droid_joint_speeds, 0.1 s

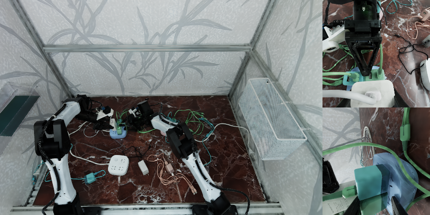R joints 34 153 121 -11 -54 54, 446 153 59, -8 91 -40, 3 -40 -92, 47. L joints 5 126 101 -67 52 91, 428 206 118, 4 -78 -62, -100 -6 1, 45. Camera -113 -64 902, 64 -1 -77, -1 -100 0

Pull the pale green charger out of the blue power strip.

[0.00, -0.01, -0.01, 0.01, 0.00, -0.01, 0.50, 0.00, 0.00, -0.01, 0.00, 0.00, 0.00, 0.67]
